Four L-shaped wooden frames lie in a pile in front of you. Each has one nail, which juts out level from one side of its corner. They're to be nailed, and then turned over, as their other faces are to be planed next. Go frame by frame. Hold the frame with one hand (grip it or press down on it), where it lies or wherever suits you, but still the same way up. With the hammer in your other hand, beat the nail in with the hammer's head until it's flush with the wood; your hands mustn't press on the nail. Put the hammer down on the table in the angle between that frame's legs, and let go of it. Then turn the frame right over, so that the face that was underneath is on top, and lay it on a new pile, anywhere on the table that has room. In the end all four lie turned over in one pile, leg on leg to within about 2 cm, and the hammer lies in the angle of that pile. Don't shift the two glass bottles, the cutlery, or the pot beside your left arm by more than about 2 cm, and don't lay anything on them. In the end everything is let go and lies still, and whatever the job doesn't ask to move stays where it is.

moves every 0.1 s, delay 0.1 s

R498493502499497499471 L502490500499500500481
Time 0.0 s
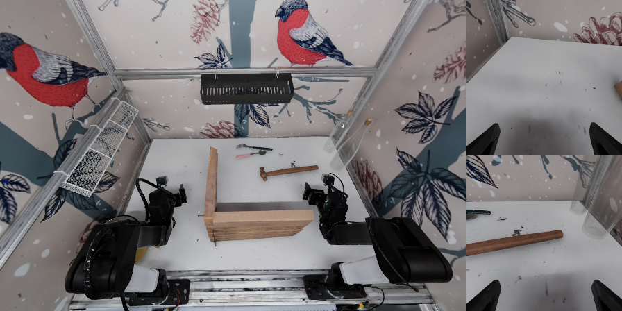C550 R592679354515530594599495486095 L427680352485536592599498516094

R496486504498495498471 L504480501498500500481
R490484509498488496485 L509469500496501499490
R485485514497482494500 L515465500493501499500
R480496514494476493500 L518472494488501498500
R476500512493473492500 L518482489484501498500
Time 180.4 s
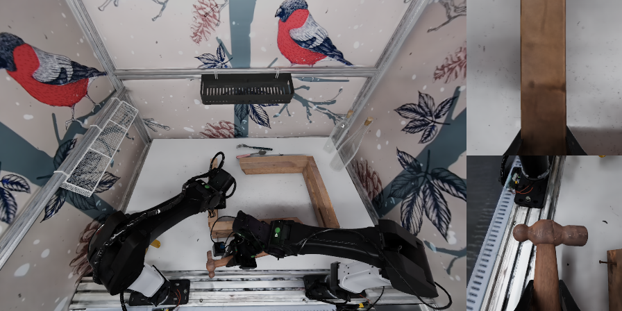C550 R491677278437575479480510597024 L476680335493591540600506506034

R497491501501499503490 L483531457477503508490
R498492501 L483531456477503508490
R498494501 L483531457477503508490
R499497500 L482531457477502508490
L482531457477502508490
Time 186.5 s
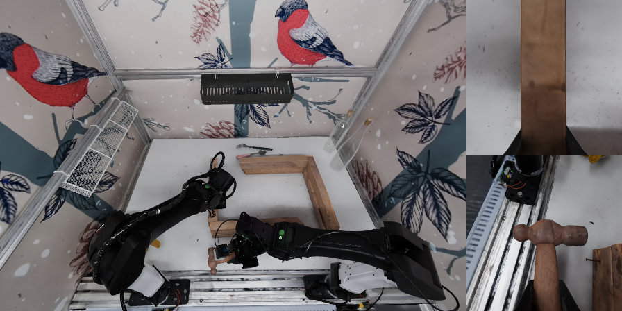C550 R493678282435576491481495598024 L476680335493591540600505506034

R520498550494512500490 L482531456476503508490
R519494551492514503490 L482531456477503508490
R513493542494514504490 L482531456477503508490
R504493522497510502490 L482531455476503508490
R497493507497505502490 L482531455476503508490
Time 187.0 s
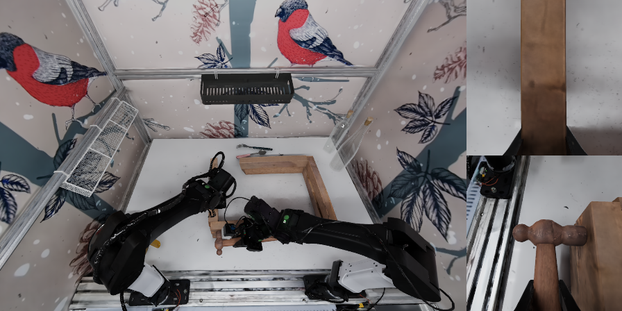C550 R498677293433573490490505599024 L476680335493591540600505506034

R494493494497500502490 L482531455476503508490
R491492481496495503490 L482531455476503508490
R484490471501490504490 L482531455476503508490
R478489461505486505490 L482531455476503508490
R486498470510492499490 L483531454476503508490
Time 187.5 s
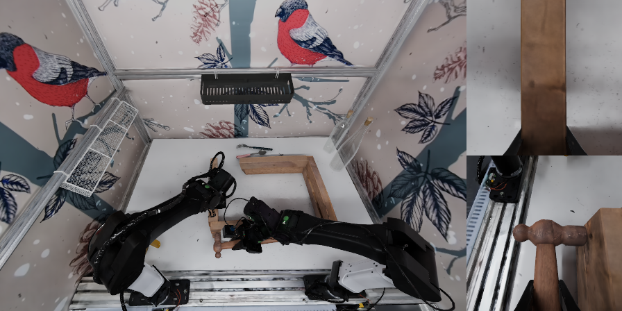C550 R495676287432572485483505598024 L476680335493591540600505506034

R496508486514501492490 L483531454476503508490
R505511517517513489490 L482531455476503508490
R510510538518521489490 L482531455476503508490
R516504548506518495490 L482531455476503508490
R519497549494512501490 L482531455476503508490
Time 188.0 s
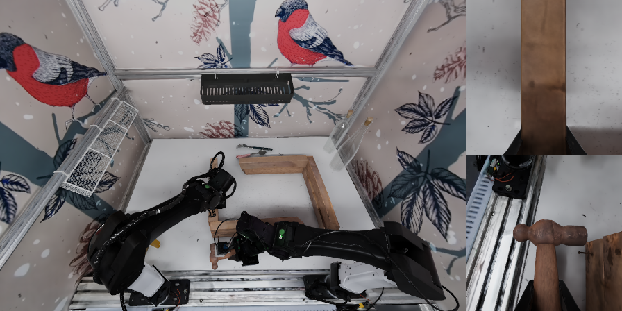C550 R494679287437578498487492599024 L476680335493591540600505506034

R518493551493514503490 L482531455476503508490
R513492542495514504490 L482531455476503508490
R504493523498511502490 L482531454476503509490
R497493508498506502490 L482531454476503509490
R496493508500506501490 L482531454476503508490
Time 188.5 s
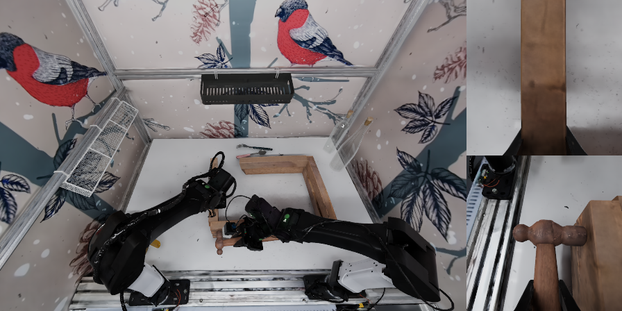C550 R498677293433573490491505599024 L476680335493591540600505506034

R494493498499501502490 L481531454476503509490
R493492490498498502490 L481531454476503509490
R491492483498495503490 L481531454476503509490
R492492485498495503490 L481531455476503509490
R490492483499494503490 L481531455476503509490
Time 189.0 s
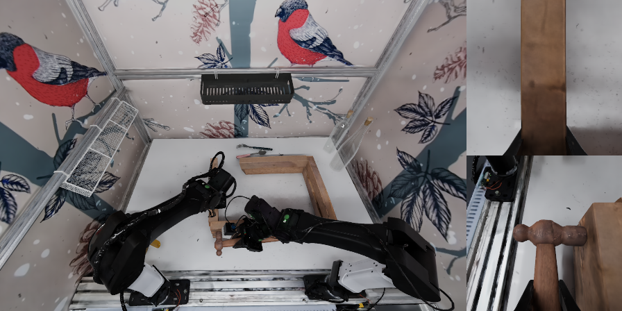C550 R497677291432572487489507599024 L476680335493591540600505506034

R490492485501495503490 L481531455476503509490
R490493485503494503490 L481531455476503509490
R490493487503495503490 L481531455476503509490
R491494490504496502490 L481531455476503509490
R492494491504496502490 L481531455476503509490
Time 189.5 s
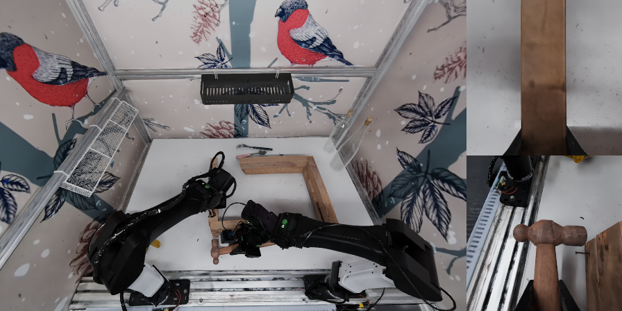C550 R494676286431571484483506598024 L476680335493591540600505506034

R492494492505497502490 L481531455476503509490
R492494493505497502490 L481531455476503509490
R493495496504498502490 L481531455476503509490
R495495499504499501490 L481531455476503509490
R496496501503500501490 L481531455476503509490
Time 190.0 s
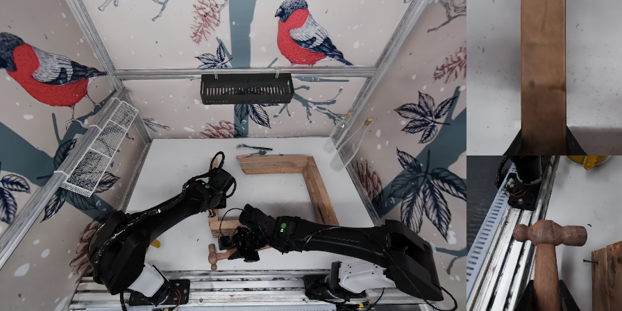C550 R493675283431570482478504598024 L476680335493591540600505506034

R496496501503500501490 L481531455476503509490
R496496501503501500490 L481531455476503509490
R496496501 L481531455476503509490
R497496501 L481531455476503509490
R497495502 L481531455476503509490
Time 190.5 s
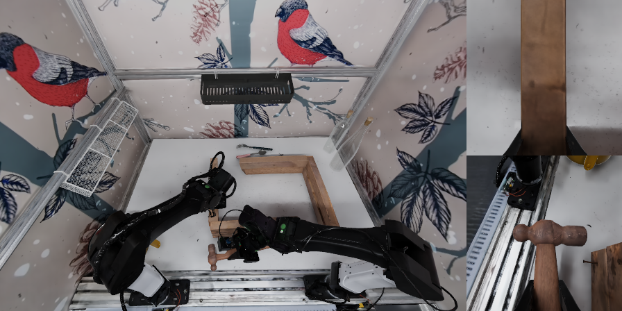C550 R492675283432571483478502598024 L476680335493591540600505506034

R497495503 L481531455476503508490
R498496502 L481531455476503509490
R499498500 L481531454476503509490
L481531454476503509490
L481531455476503508490
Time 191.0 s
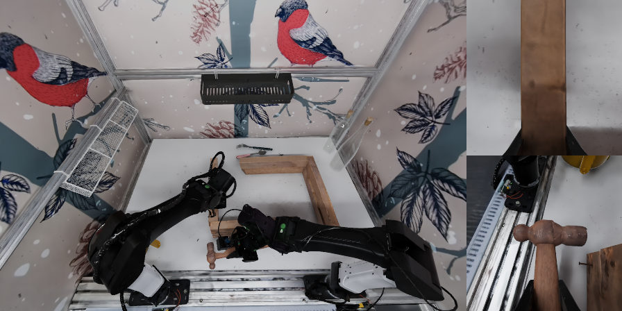C550 R492674284431571485479500598024 L476680335493591540600505506034

L481531455476503509490
R502486500 L487525467482502506490
R503471500 L494518479489501503490
R513462504500504500490 L496512487493501502490
R523460508501507500490 L498505495497500501490
R530473508500508497490 L499501499499500500490
R533485517498508495490 L498502498
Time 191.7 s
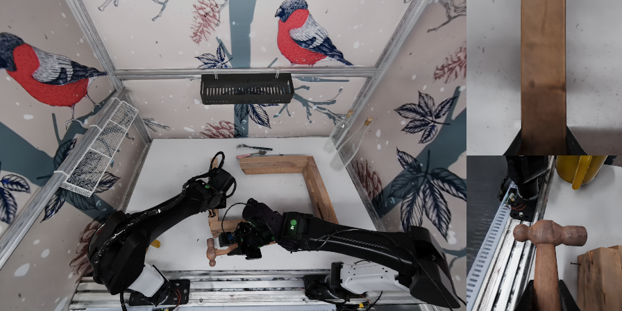C550 R494661284428568488481497598024 L476680335493591540600505506034

R533492525498508494490 L499502497
R533495532498506495490 L500502497
R530493531498502497490 L500502497
R527492530498499499490 L500502497
R526493528498498500490 L500502496
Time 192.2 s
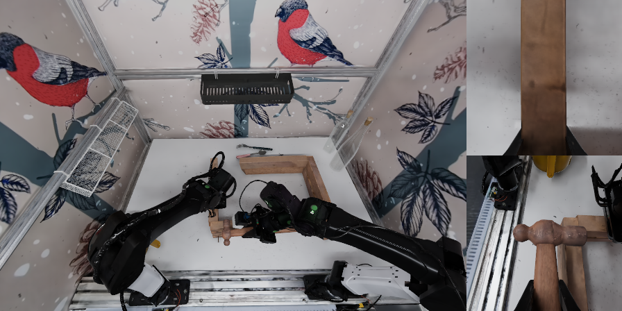C550 R507655299430571498494497600024 L476680335493591540600505506034

R523497528498497500490 L500502497
R522502528497496499490 L500502497
R517507529495496499490 L501502497
R515509530495496499490 L500502496
R511512530494495499490 L500502496
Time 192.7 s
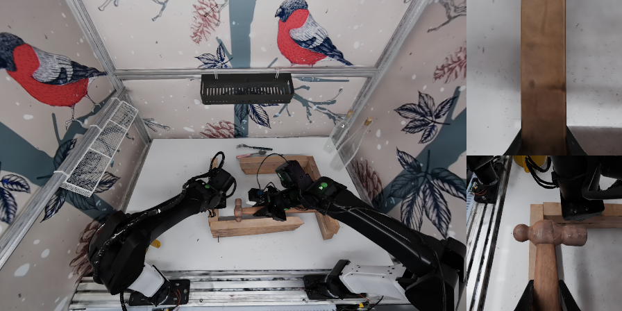C550 R516652315430571502498495600024 L476680335493591540600505506034

R508514531494495500490 L500502497
R503519530494495500490 L500502497
R500523529494496499490 L500502496
R496528525494496500490 L500502496
R494532524494496500490 L500502497
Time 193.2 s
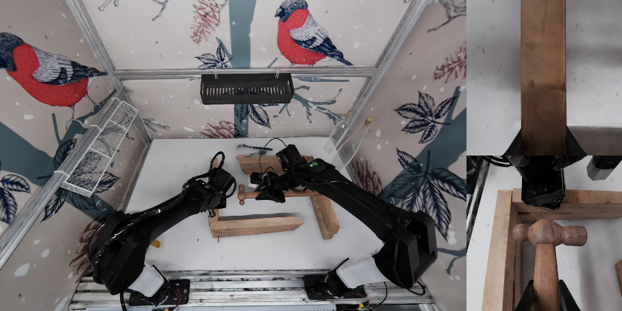C550 R518658331432574502498496600024 L476680335493591540600505506034

R492536521494496502490 L500502496
R491538522495497503490 L500502496
R487538520495497505490 L500502497
R483538518496497506490 L500502497
R478537514495497509490 L500502496
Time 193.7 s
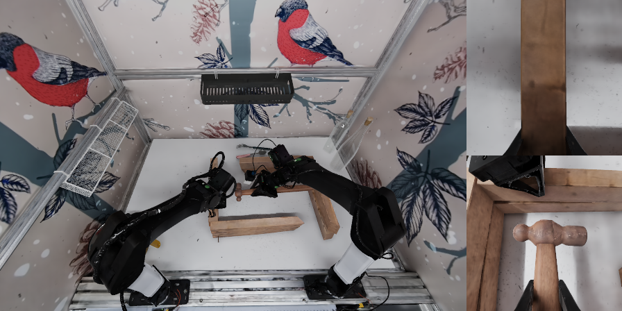C550 R515672341433574499496498600024 L476680335493591540600505506034

R474537511495497510490 L500502496
R479540505495498510490 L500502497
R484545498494498508490 L500502497
R491548491493498506490 L500502497
R495549488492498504490 L500502497
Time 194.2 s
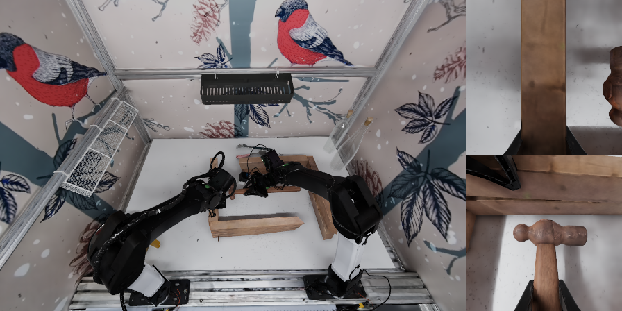C550 R509685347428570500496495600024 L476680335493591540600505506034

R497543488493498503490 L500502497
R498537488493498503490 L499502497
R499532487493498503490 L499502497
R500531486493498503490 L499502497
R501526483492498502528 L500502497
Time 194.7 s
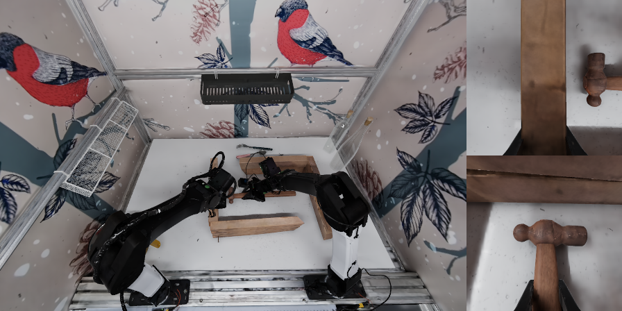C550 R508695348427569502496494600024 L476680335493591540600505506034

R501520483491498501528 L500502498
R502515483491498501524 L499502498
R506518481489499498500 L499502498
R507510481489500497500 L500502498
R508503481489500496500 L500502498
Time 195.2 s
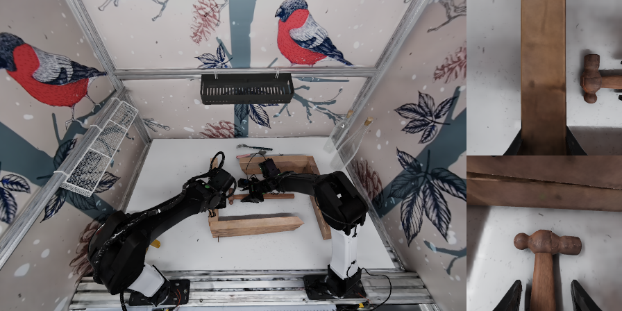C550 R506694349424565502495491599051 L476680335493591540600505506034

R508501481489500496500 L500501498
R508496481489500496500
R508498481489500496500
R509502480488500496500
R509505480488500496500
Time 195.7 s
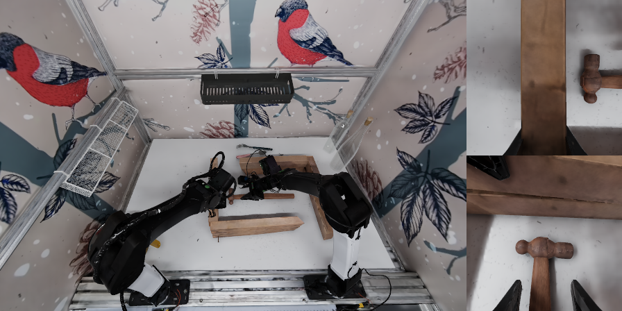C550 R506688349424565502495491599051 L476680335493591540600505506034

R509506480488500495500
R509506480488500495500
R509505481489500495500
R509506481489500496500
R509509481489500496500
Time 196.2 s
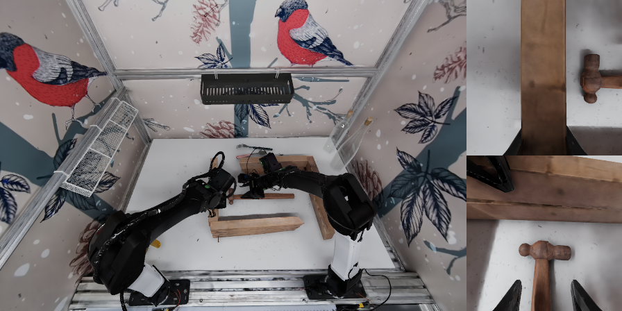C550 R506685349424565502495491599051 L476680335493591540600505506034

R509512482489500496500
R509514482489500495500
R509514483489500495500
R508514483489500496500
R508514483489500496500
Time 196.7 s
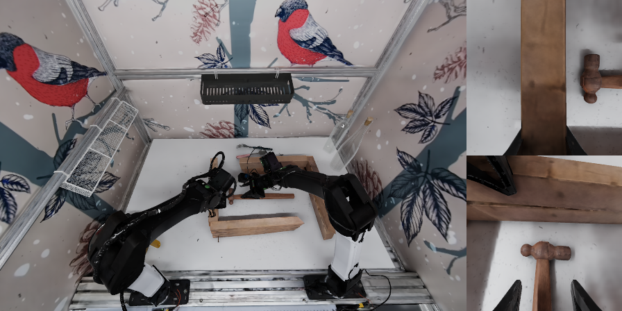C550 R506684348424565501495493600051 L476680335493591540600505506034

R508514484490500496500
R507513487492500497500
R506511490494500497500
R504509493496500498500
R502506497
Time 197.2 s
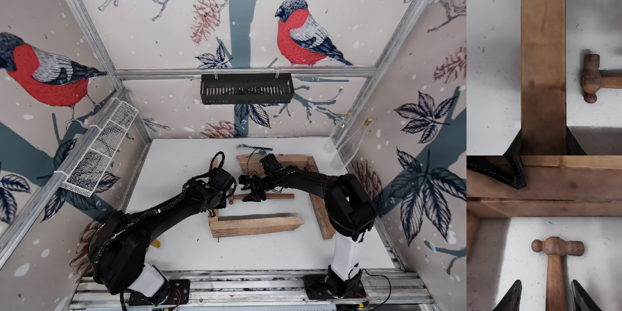C550 R508686344426567496494500600051 L476680335493591540600505506034

R501505499
R500504500
R500503501
R500502501
R500502501
R500502501
R500502501
R500502501
R500502501
R500502501
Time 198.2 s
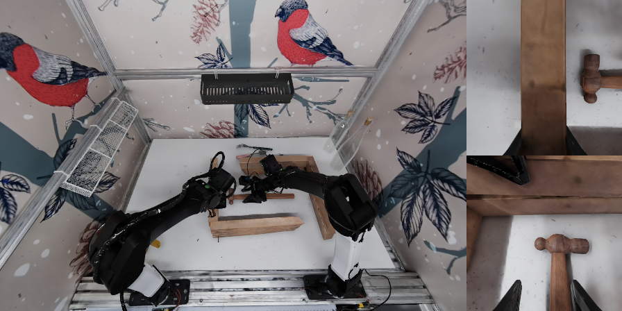C550 R508687344426567495494501600051 L476680335493591540600505506034

hold
hold
hold
hold
R504487501497503501524
R508473501493506502524
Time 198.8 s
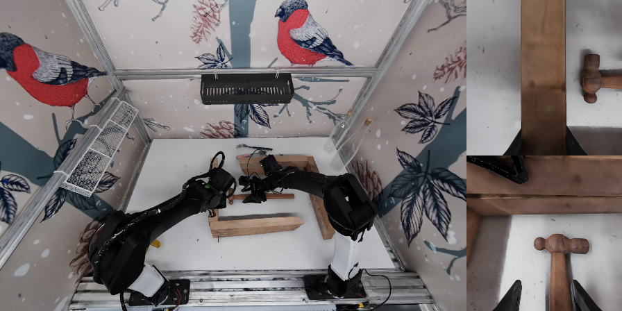C550 R508687344426567495495502600062 L476680335493591540600505506034

R513468501488511503512
R518462504485515505500
R519457506484518507500
R519459504482519508500
R520464500480519507500 L503488501501500496490
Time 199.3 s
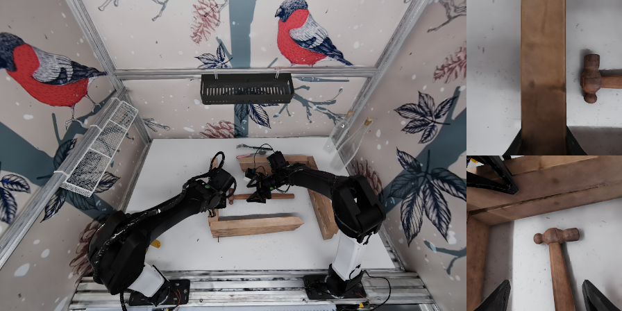C550 R515680346422563497512520597075 L476680335493591540600505506034

R520467498478518507500 L507475503503500492490
R520468498478518507500 L510464504504500488490
R521467498478518507500 L513452506505500485490
R521467498478518507500 L514453506506500485490
R521466498479518507500 L515456506507499486490
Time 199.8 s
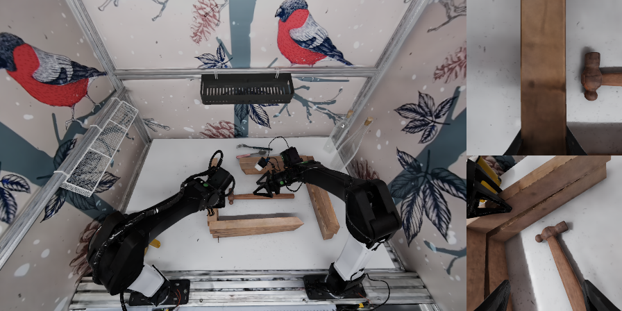C550 R523672347417556501532546583075 L475678334495593537600504505034

R520467498479518507500 L514461509509499487490
R521468497478518507500 L514463512510498488490
R520468498478518507500 L514463512510498488490
R521469498478518507500 L515463512510498488490
R521469497479518507500 L513465513511498489490
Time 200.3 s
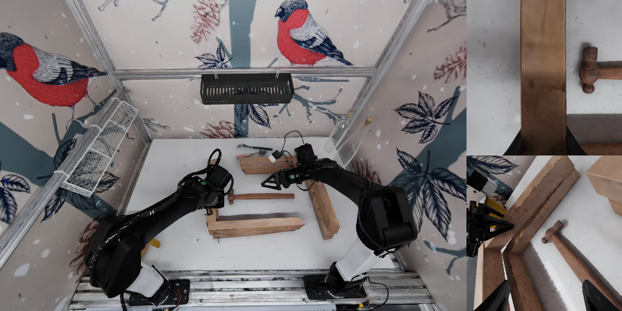C550 R532664349414550507544568558075 L476676332498594534600501503034

R521469497479518507500 L511470516512497491490
R520470497480517506500 L510464520514498489490
R518472497481516506500 L512459522514500487490
R514476497485513505500 L512461520513501487490
R515474497485514506500 L516459521515503484490
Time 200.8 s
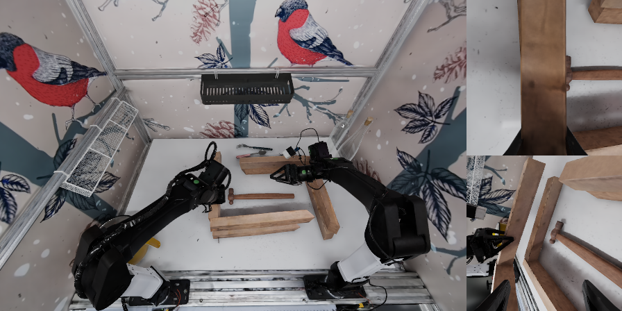C550 R540657349413546515549583529075 L480664334511590542599486503034

R517472498484515506500 L517459523517505482490
R521470498482517506500 L520463525518507479490
R522470499481518506500 L523466528520508477490
R521468499481518506500 L525470529522509476490
R520466500482519506500 L526474528522510476490
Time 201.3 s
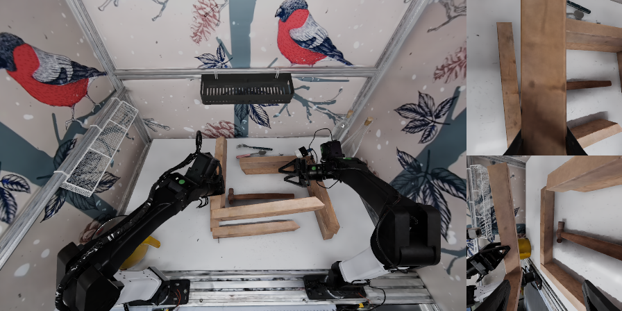C550 R548652349413545522545589497075 L485652339534578553593464494034

R520464501483519507500 L527473528523510476490
R520464501483519507500 L528467529524510475490
R509465493484513507500 L529461529526510473490
R498466485485507507500 L528455529528510472490
R490466477485503507500 L528452528528510471490
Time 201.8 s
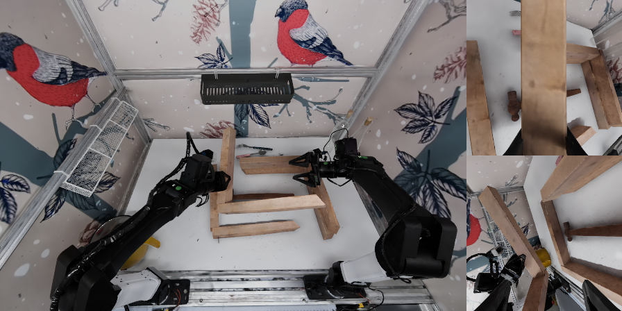C550 R554645349415544530534588467075 L491649345556559559581445479034

R486466473485501508500 L526450526528510470490
R484466471486500508500 L526450526528510469490
R484466470486500508500 L525453525527510470490
R486469474488500507500 L524457523525509471490
R489471477491500506500 L521457520525509471490
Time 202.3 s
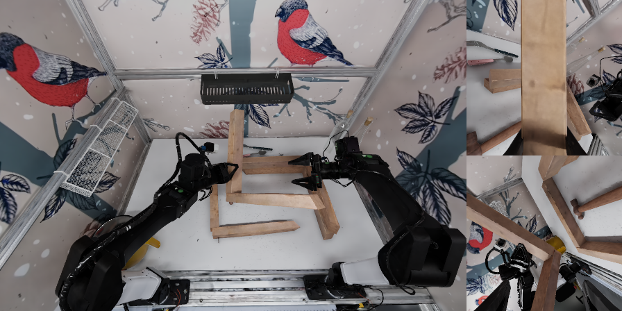C550 R549638341411540522524582448075 L500639352575526561558430458034

R489471476491499506500 L524455520526507472490
R488471475490499506500 L524455519525505474490
R489472477492498506500 L520459515522502478490
R486474479495498505500 L515459511520500482490
R485476482497498504500 L512456507519499484490
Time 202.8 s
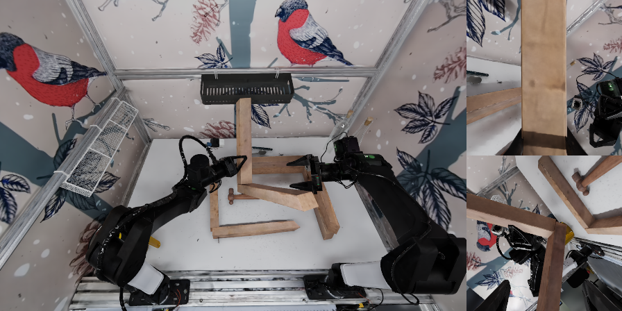C550 R545633335408536516519575436075 L509636359582502557540426446034

R484478483498498503500 L509457506518498485490
R487480486 L506463507515497486490
R490483489500499502500 L504471508512497488490
R491485490 L502477508510496489490
R492487490501499501500 L502480508509496490490
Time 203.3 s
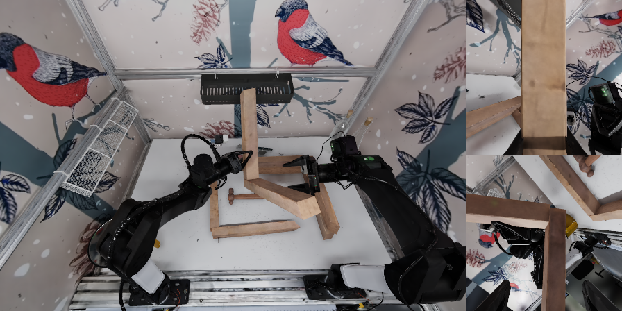C550 R540629331407534512518571432075 L513630360584490554532429438034

R492487490 L502480507509496490490
R492487490502499501500 L502480507509496490490
R494489492 L500480507509495491490
R496490494 L498480506508495491490
R498492495504500500500 L496481506508495492490
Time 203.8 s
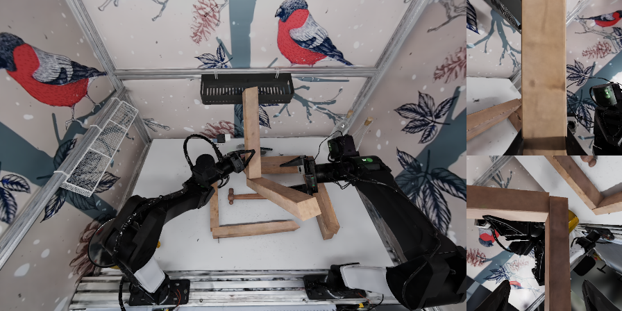C550 R538627330406534510517570430075 L515629360584488553530429436034

R499492494504500500500 L496482506507495492490
R499492494504500500500 L496483506507495492490
R499491494505499500500 L496483506507495492490
R499493496504499500500 L496484506507495493490
R499496498 L496484504506496494490
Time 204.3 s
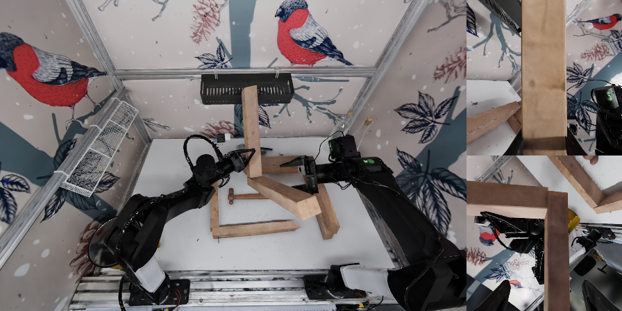C550 R537626328406533511517571432075 L515628362583485554529429436034

R500498500 L496484501506497495490
L497486499506498496490
R500498501 L499490498504499498490
R500498501 L500495498
R500498500
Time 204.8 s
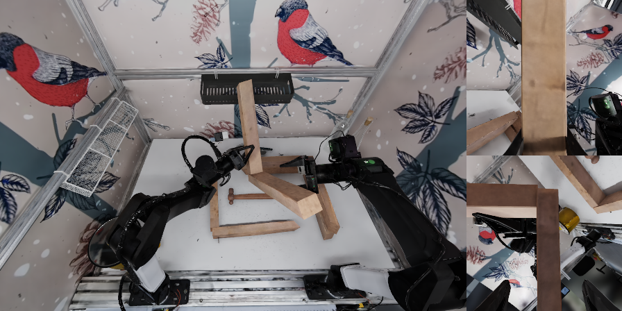C550 R537626328406533511517571432075 L514624362580478556528431433034

R500498500
hold
hold
hold
hold
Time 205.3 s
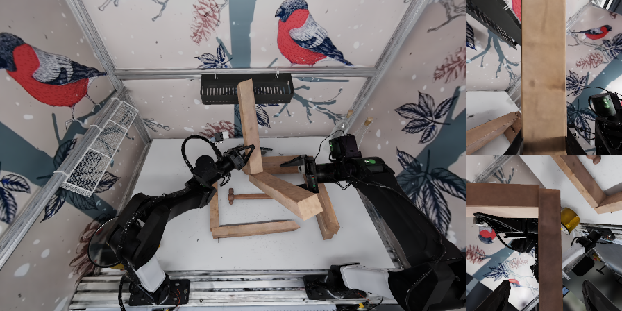C550 R537625328406533511517572433075 L514624362580478556528431433034

hold
R493507500499502499500
R485514500499503498500
R477517502498503499500
R474518507498504499500
R475516513499504500500
R476514514499505500500
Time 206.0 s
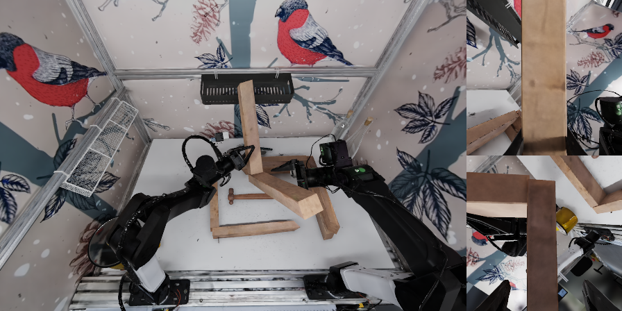C550 R528630326407535509520571433075 L514625362580479556528431434034

R480511514500505500500 L499498499
R483511513499504500500 L499498499
R489511512499504500460 L499498499
R492512511498504500460 L499498499
R496513509497503500460 L499498499
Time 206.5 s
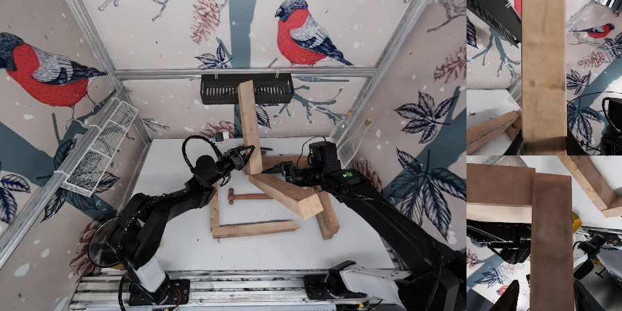C550 R522630328407534512518573434035 L514625362580479556529431434034

R498511508497503500464 L499498499
R499509508498502500470 L501498498
R499509508499502500470 L501498498
R499509508499502500470 L501499498
R500509508 L501499498
R500509508 L501499498501501499540
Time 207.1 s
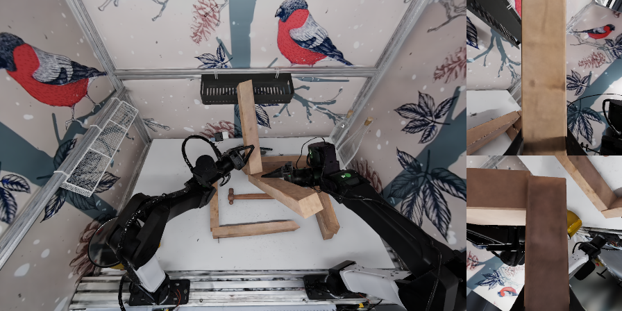C550 R522631328407534512518572433030 L514625363580479557529431434034

R500508507 L501499498501501499540
R500506507 L501500498501501500540
R501498503 L501506501500500502523
R501496501 L501506501501500502518
R500494499 L500508502501500502508
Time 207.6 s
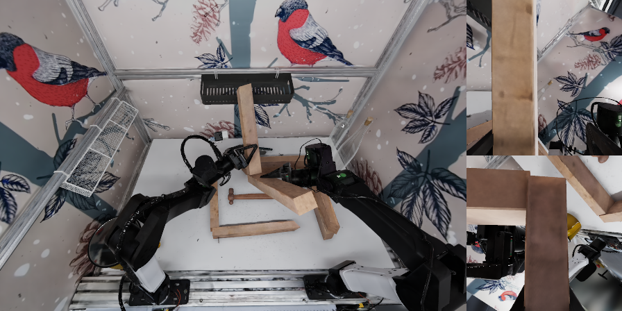C550 R522634330407535512518570431030 L514623361580477555526430433090

R500492499 L500509503
R500492499 L500509503
R508493501 L490512495
R516493503 L479515488
R526497510505499496490 L473522482496498506500
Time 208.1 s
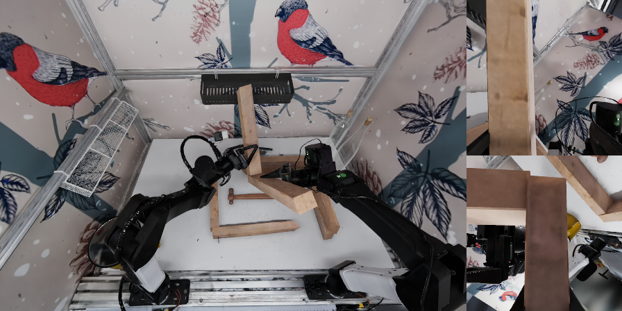C550 R523635329407535511518568429030 L513624360580476555526432432094

R533498519510499491490 L470524482492496510500
R534496524517496486490 L477528483487495515500
R531491519524489484490 L484547488480494521500
R526485515528484483490 L488572496471493526500
R515483511525486490490 L493580504470494523500
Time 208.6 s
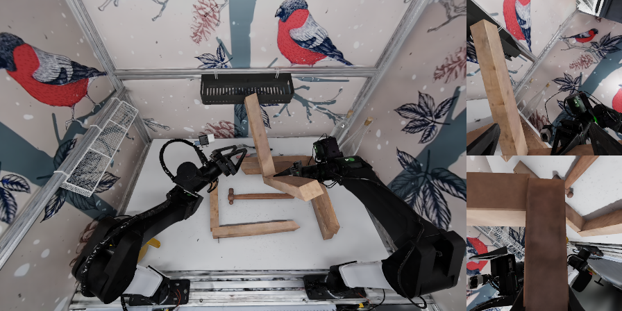C550 R538642336418556512531561427030 L502616351578479559536439430094

R504481507523487497490 L496578507472496518500
R505480510524486496490 L494579504471494519500
R512480514524485492490 L490579498470493522500
R519482519525484487490 L486579493469491525500
R525485520525484485490 L483578489468490526481
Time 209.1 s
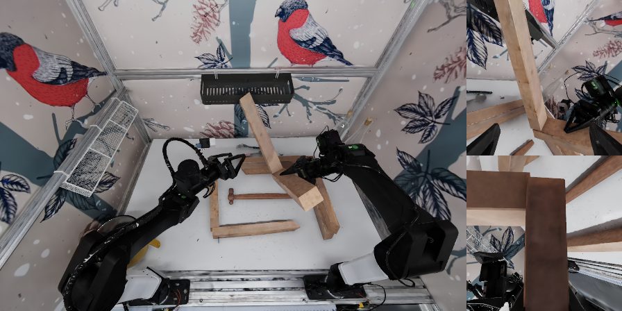C550 R545644341428568514549564440030 L499626351575501566552437442094

R516486511519487490490 L488573491472492522481
R516488510517486489490 L488574490471493523490
R517488511517486488490 L486572488471492524500
R522488517519485485490 L483570485471491526500
R525488519520485484490 L480567481471490526500
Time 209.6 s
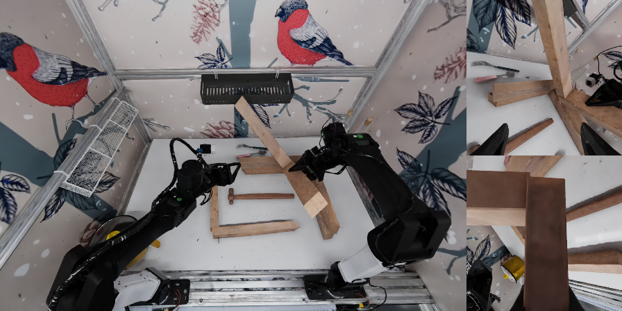C550 R556646347445581518569557455030 L496638349565527570569440459076

R527489519520485483490 L477568479470490527500
R527490519519485482490 L475570477470489528500
R526490520519485481490 L473571475469490529500
R526490522518485481490 L471571473469490530500
R527490524519486481490 L470570472469489531500
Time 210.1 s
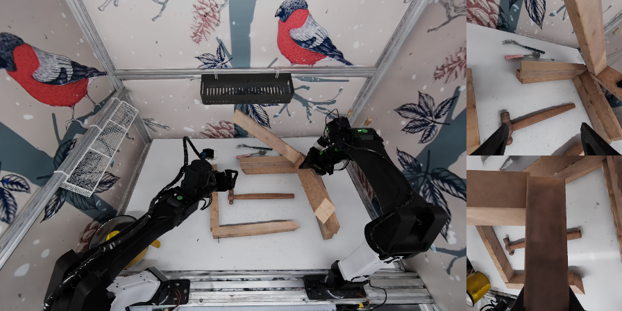C550 R569649353467591524588539472030 L491647345549552570585452476076

R517487520516489488490 L474564475473491525500
R518486523516489487490 L473565472473491526500
R519486525517489486490 L469564470472490527500
R523488528518488483490 L469563469471489529500
R526489530519488482490 L467562468471489529500
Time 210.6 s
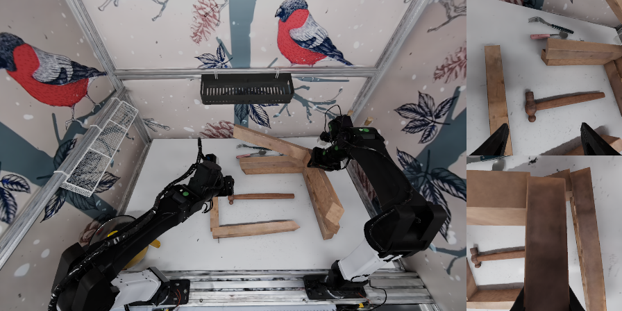C550 R579650358486594532597520486030 L487657342530571563595470489076

R519490525516491487490 L468555469475490524500
R516492522514491489490 L467551469476490523500
R512490521514492491490 L469546470477491522500
R511489521514492491490 L472544471478492521500
R509487520514494493490 L473542471479492520500
